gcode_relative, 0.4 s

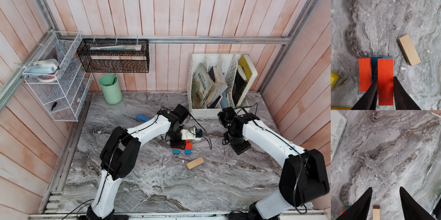R 292 -279 117, 16 -34 -93, -91 -41 -1, 55. L 326 -35 67, 0 -37 -93, -100 1 0, 28. Camera -120 60 886, 63 -1 -77, -2 -100 0

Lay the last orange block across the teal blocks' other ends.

T1 G91 G1 X0.0 Y0.0 Z0.0 A0.0 B0.0 C0.0 S55.9
T2 G91 G1 X-1.0 Y1.2 Z-23.7 A0.1 B0.1 C0.0 S17.5
